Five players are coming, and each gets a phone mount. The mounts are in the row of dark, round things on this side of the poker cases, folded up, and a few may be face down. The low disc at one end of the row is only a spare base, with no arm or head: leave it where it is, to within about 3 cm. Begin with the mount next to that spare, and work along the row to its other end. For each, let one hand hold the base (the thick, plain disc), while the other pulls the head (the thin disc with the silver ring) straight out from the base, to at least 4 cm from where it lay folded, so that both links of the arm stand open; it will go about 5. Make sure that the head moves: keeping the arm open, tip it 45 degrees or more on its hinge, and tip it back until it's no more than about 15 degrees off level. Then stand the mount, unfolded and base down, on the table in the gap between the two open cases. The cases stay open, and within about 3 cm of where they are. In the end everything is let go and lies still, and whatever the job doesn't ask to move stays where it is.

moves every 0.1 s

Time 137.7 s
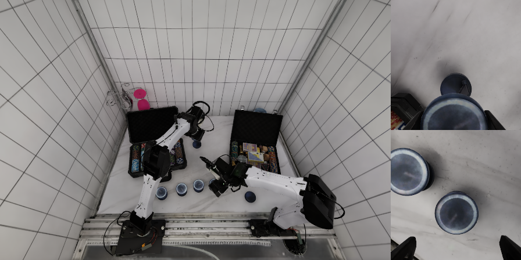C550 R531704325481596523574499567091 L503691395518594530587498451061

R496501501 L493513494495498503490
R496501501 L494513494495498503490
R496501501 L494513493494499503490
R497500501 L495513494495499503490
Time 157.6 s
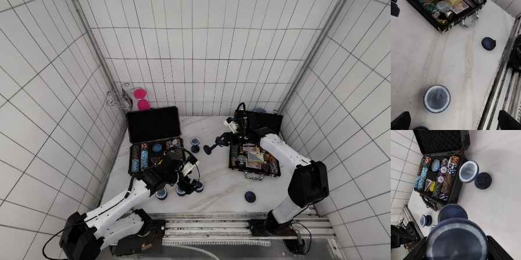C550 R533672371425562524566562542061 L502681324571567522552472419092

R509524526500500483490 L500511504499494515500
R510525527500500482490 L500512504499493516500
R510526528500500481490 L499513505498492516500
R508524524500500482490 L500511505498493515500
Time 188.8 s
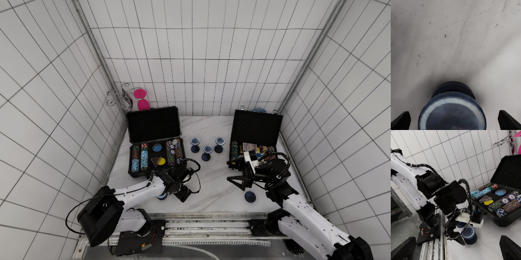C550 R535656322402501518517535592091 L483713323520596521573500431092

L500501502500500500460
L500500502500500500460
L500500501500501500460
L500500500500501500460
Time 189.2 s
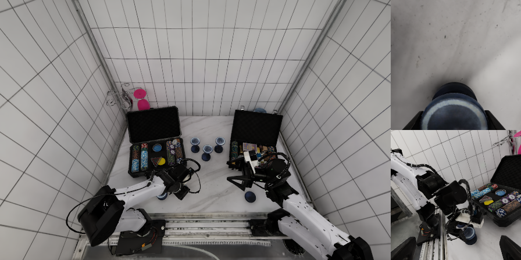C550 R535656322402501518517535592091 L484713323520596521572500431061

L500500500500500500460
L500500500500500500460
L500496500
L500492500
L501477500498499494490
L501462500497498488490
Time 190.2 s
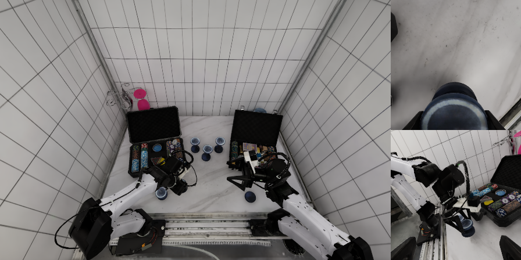C550 R535656322402501518517535592091 L483702324533593518574486434061

L514460496495500480490
L521460495494500477490
L530456497493499473490
L536452499493498470490
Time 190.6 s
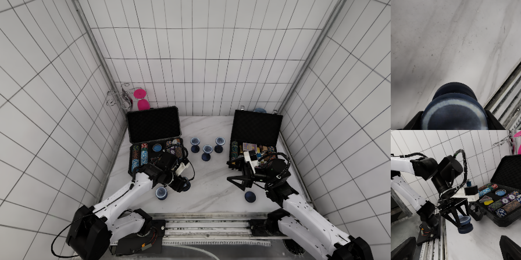C550 R535656322402501518517535592091 L488693324551585512571466438061

L530461500495498476490
L533460502496498475490
L537456504496497474490
L533459505498497477490
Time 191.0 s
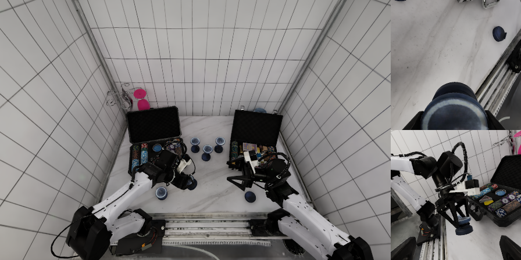C550 R535656322402501518517535592091 L495686323566575508565449443061

L536456506498497475490
L539452505497497473490
L534457504498498476490
L535455504497498474490
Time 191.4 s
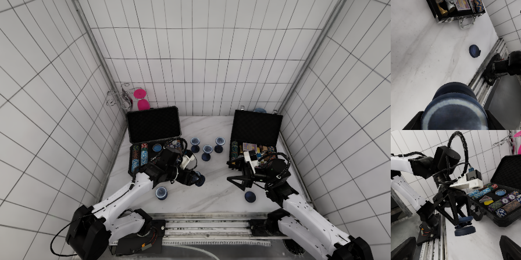C550 R535656322402501518517535592091 L504679325579561508556435449061

L535455503497498474490
L530461502497498477490
L528462501497498477490
L524463502497498477490
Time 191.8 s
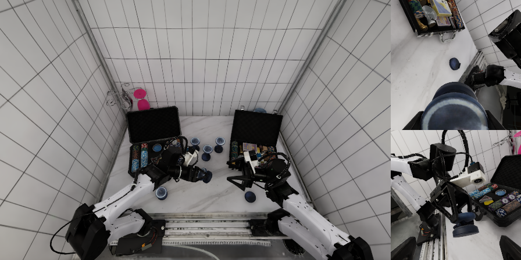C550 R535656322402501518517535592091 L511672325588546509545423454061

L523464501497499478490
L518467501499500481490
L516467501500500481490
L513470500500499482490
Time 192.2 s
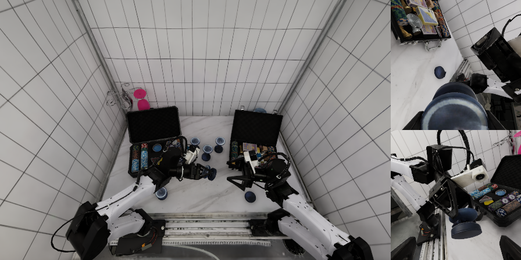C550 R535656322402501518517535592091 L516667326594534510535416459061

L512472499500499482490
L511471499500500483490
L510471499501500484490
L509470499500500480490
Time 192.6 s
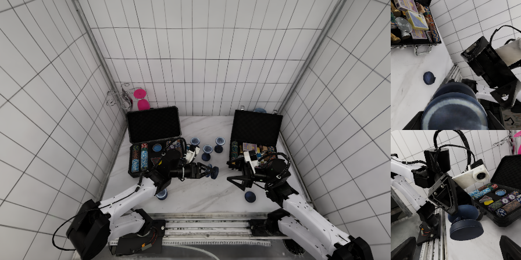C550 R535656322402501518517535592091 L518665326597524511526411463061

L508471498499499476490
L507473498500499477490
L505470498500498475490
L504465499502498472490
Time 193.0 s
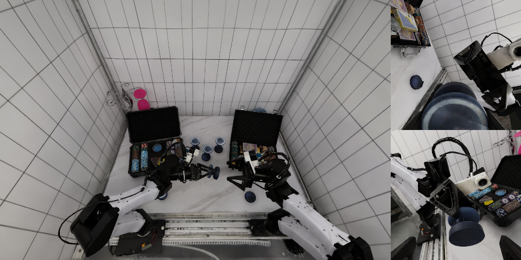C550 R535656322402501518517535592091 L520666326599510511513405470061

L501466500503497476490
L500467500504498481490
L499464499507498485490
L499468499507499488490
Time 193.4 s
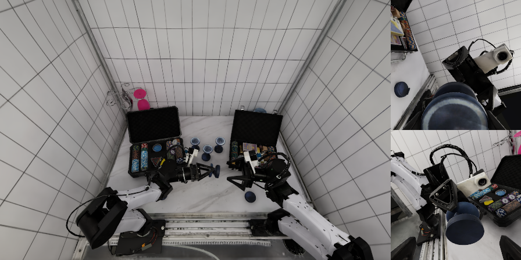C550 R535656322402501518517535592091 L520663326599498513501404471061

L499477499505499492490
L500482499504499494490
L500485499503499495490
L500488499503499496490
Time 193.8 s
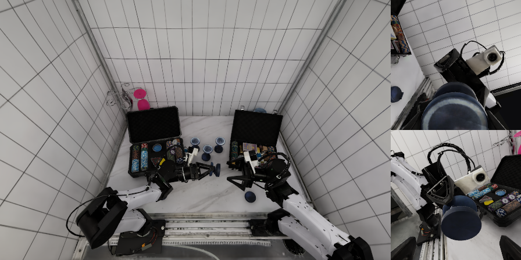C550 R535656322402501518517535592091 L521660326599493513498405469061

L499491500502499497490
L499494500
L499497499
hold
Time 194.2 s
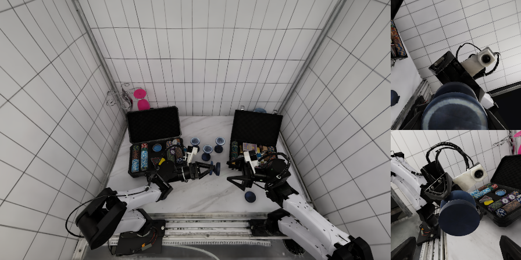C550 R535656322402501518517535592091 L520657326599490514495406467061

hold
hold
L500502500
L500502500
L500502500
L500502500
L500502500
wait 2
R493500501 L500502500
R485500502
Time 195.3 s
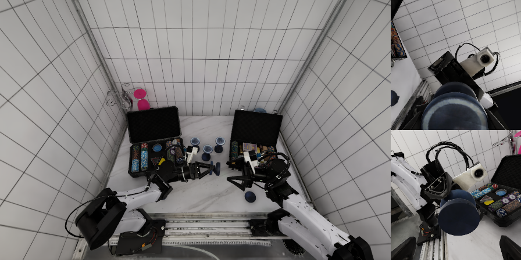C550 R534656321401501517516535592091 L520657326599490514495406467061

R475500504
R470498508
R475492511503504501500
R482488512505505502500
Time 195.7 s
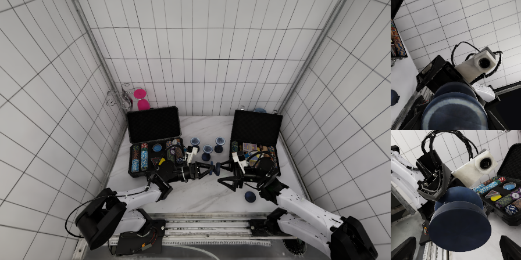C550 R525660322401505514514539591091 L520657326599490514495405468061

R492486510506505503500
R496487507505504503500
R498489505504503502500
R499490503503502502500
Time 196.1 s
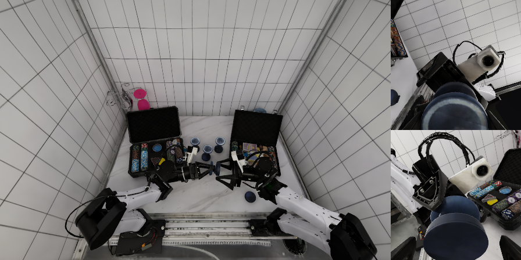C550 R524659323401503517517538591091 L520658326599490514495405468061

R499491502503501502500
R499490502503501502500
R499491502503501502460
R499494501502500501460
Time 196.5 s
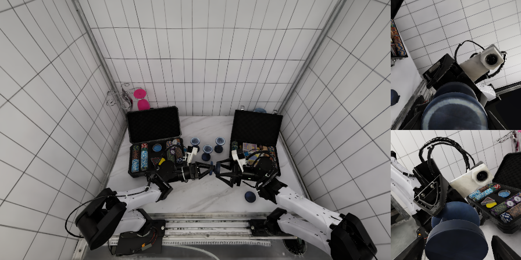C550 R523657324402502518517536592066 L520658326599490514495405468061

R499497500501500501460
R500499500501500500460
R500499500501500500460
R500499500501500500460
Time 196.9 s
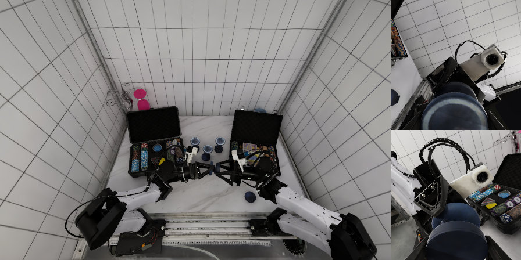C550 R523657324402502518517536592057 L520658326599490514495405468061

L498500501
L496500501
L488500502
L481500503
L482501503
L483502503
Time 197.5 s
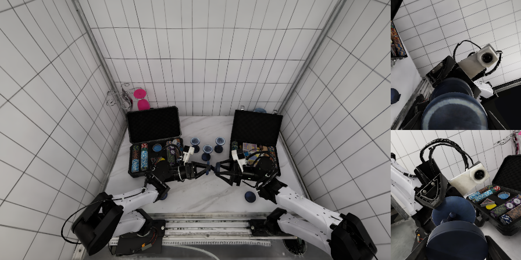C550 R523657324402501518517534592057 L516656326599489513494406466061

L485504504
L484505504
L485506505
L488506505
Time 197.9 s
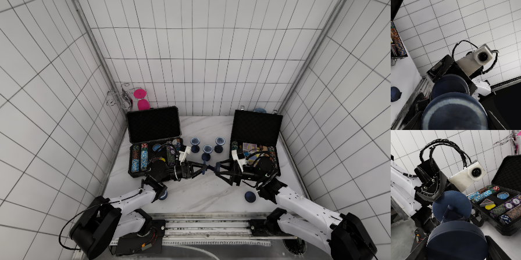C550 R523657324402501518518534592057 L512656326599489512494406466061

L489506505
L489505505
L488505505
L490505504
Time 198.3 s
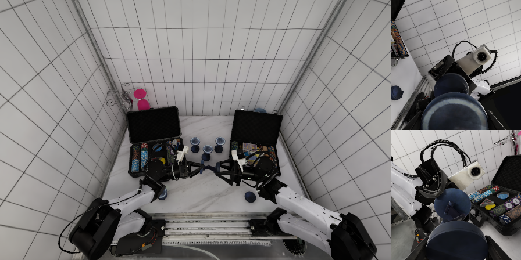C550 R523657324402501518518534592057 L510656327599489512494406466061

L492505504
L494505503
L495505504
L496505504
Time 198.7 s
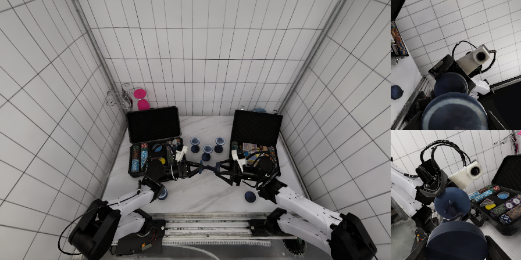C550 R523657324402501518518534592057 L509656326599489512494406467061

L496505505
L496505505
L497505504
L498504503
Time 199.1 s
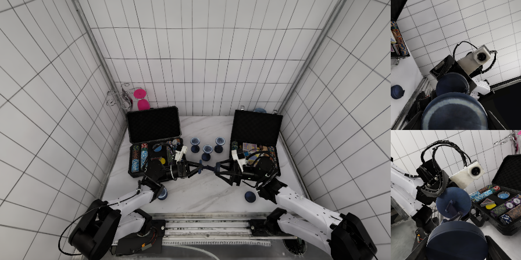C550 R523657324402501518517535592057 L508657327599489512494406467061

L499503502
L499503502
L500502501
L500502501
L500502501
L500502501
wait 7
R500498498500503498490 L498502502500497504490
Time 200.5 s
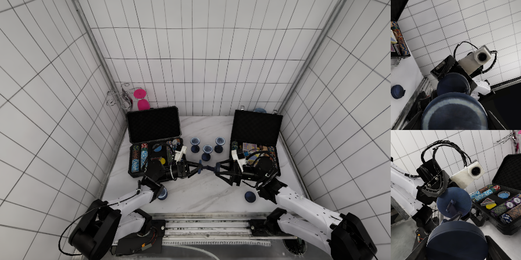C550 R523657324402502518518535592057 L508657327599490513495406467061

R500497497499506495490 L495502503501494506490
R499492494499511489490 L493502503502490511490
R498488494499515485490 L492501505504486515490
R499489495498519482490 L495502508504482519490
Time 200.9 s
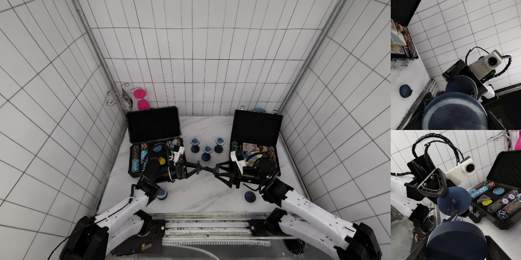C550 R522654321404510526528534590057 L506655326598497520504406465061

R500494497496521480490 L498508510503479522490
R501499499495523478490 L499513512502477524490
R501500500495524477490 L498513512502476524490
R502501502496521480490 L496511511503479522490
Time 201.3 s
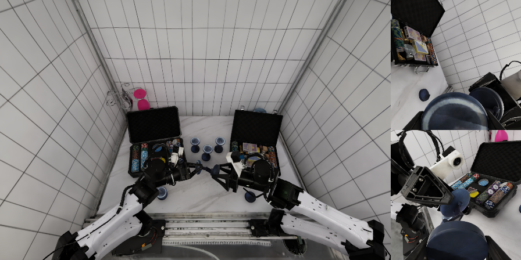C550 R520650318413528541548529582057 L506656326592514537527410466061

R502503503497518482490 L495509510503481519490
R504505505498514488490 L495507508503487514490
R505504504499509492490 L496505507503491510490
R506503504501502500490 L497500504503498502490
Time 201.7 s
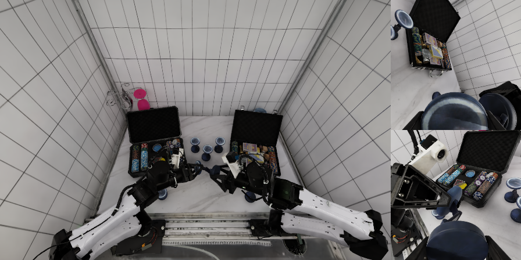C550 R520652318422538549560526576057 L506658327586523546539413469061

R506501505502496505490 L499495502502503497490
R506503506503490511490 L500494500502509491490
R506504506504485516490 L502492498501514485490
R503501504506481520490 L503490496501518481490
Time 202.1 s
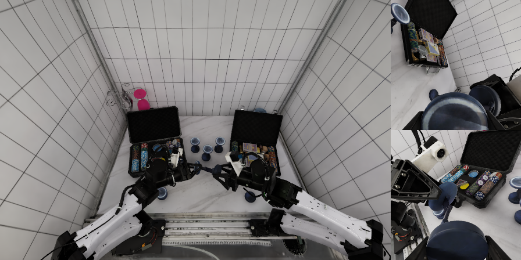C550 R523657321417534544554530579057 L505660328589520541533411470061

R500496502507478522490 L505486495502520479490
R497491501509477524490 L505482494503521477490
R497490502509477524490 L504480494503521476490
R496488500509479522490 L503479492504520478490
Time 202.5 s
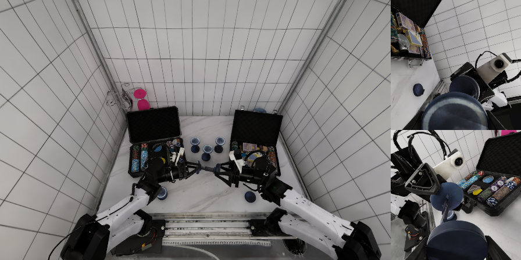C550 R524663326405516528532541585057 L506664330597503523510404473061

R495483497511480521490 L503474489505518479490
R496476492513485517536 L502470485508514483490
R499477491512490512536 L501470485509511488490
R507481490510494508530 L502472485509508491490
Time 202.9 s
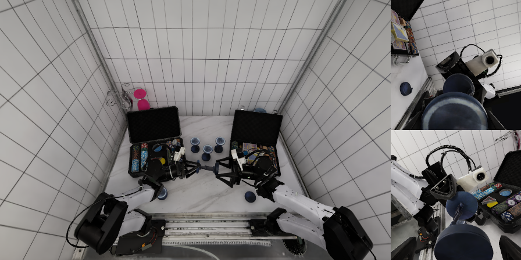C550 R524658325401499515514537592091 L506663330598492516497403475061

R513493494505498504500 L503474487509507493490
R513502497 L504479488507506495490
R512506498 L504482489506505496490
R510508499497500499500 L503484492506504496490
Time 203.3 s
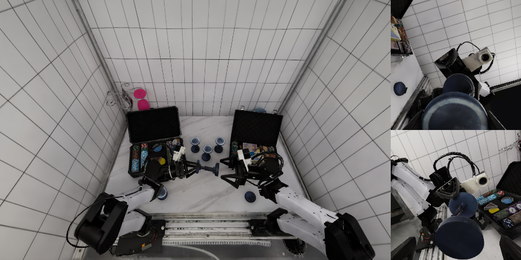C550 R528655324401495513511533594092 L506660329599489512493404472061

R509509500497501498500 L503486494505503497490
R508509500496501498500 L502488496504502498490
R508510500496501498500 L502492499
R508513502495501498500 L501495501
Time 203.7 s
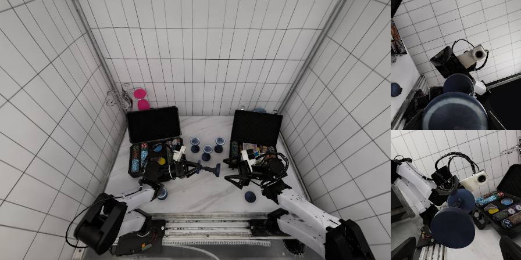C550 R531654322401494512510530595092 L507657327599487509490405469061

R506515503494502498500 L500498501
R504513502494501498500
R501510502495502498500
R500509503496502498500
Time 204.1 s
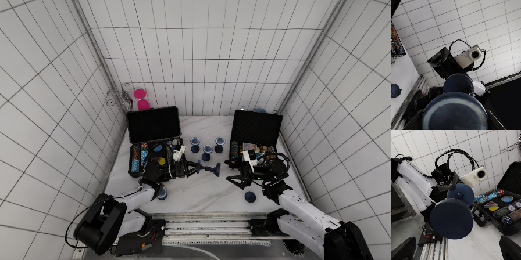C550 R533655322401495511509531595092 L507657327599486509490406468061

R499510504495502498500
R499511505494502498500
R499511506494503498500
R499510506495503498500
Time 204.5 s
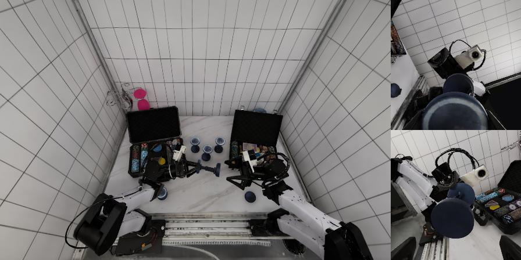C550 R533656322401496511509533594092 L507657327599486509490406469061

R499508505496503499500
R500506504498502499500
R500503503
hold
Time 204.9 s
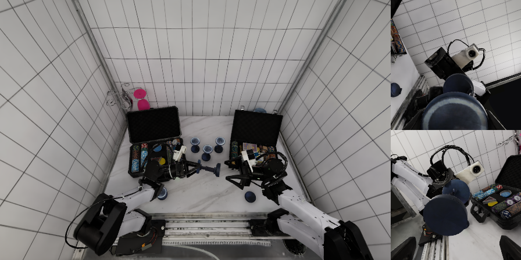C550 R533658323401498513512536592092 L507657327599487509490405469061

hold
hold
hold
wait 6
R502498501500502500500 L500500502501500504490
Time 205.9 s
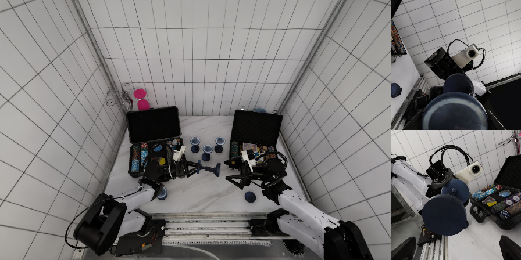C550 R533658323401498514512536593092 L507657327599487509491406469061

R505498503500504500500 L500500504502500508490
R510498508500507500500 L500503509504501515490
R516498513500510499500 L499510512504501522490
R520500517499512498500 L499522518502501528490
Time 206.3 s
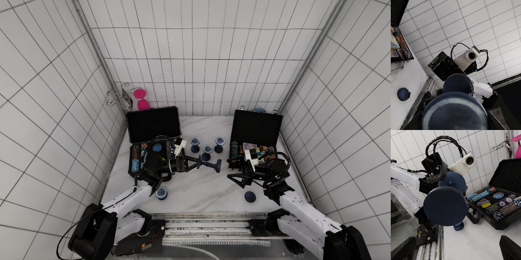C550 R536657326402497520518534592092 L507651332599497511501409459061

R521500517498512498500 L498532519500502531490
R520499517498511498500 L497543520499503533490
R519498516498511498500 L496550520498503534490
R515497513499509498500 L494554518498502534490
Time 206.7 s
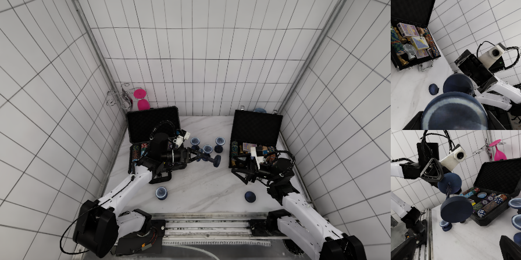C550 R543657331405500532530535589092 L507655341596525513528416453061

R511496509499508498500 L492553516499502533490
R506497505499505499500 L492550516500503532490
R503498504499503499500 L492549517501503531490
R502498503 L493547517502503531490
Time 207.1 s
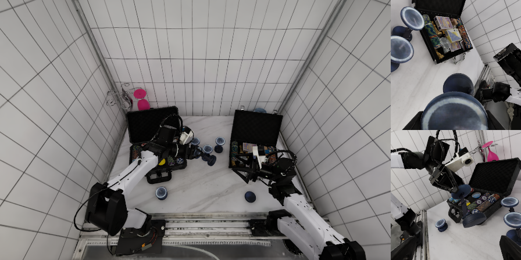C550 R544657332407501536534536587092 L506666350584552515552431450061

R502497503 L493546516502504530490
R502496502 L493543517502503530490
R501496502 L492542518503503530490
R501497501 L492542516503502530490
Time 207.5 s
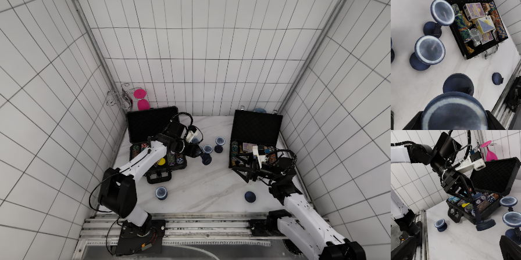C550 R545657333407502537535536587092 L505676358566573519568452445061

R501498501 L492542514502502530490
L492539510502501530490
L491536508502501530490
L491533503502500527490
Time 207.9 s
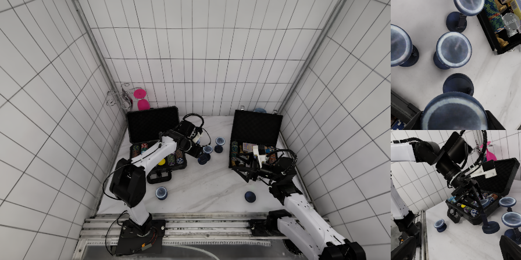C550 R545657333407501537535536586092 L505684363544587523578477441061

L490530500501500524490
L490528497500499520490
L491525496499499517490
L493519496498499512490
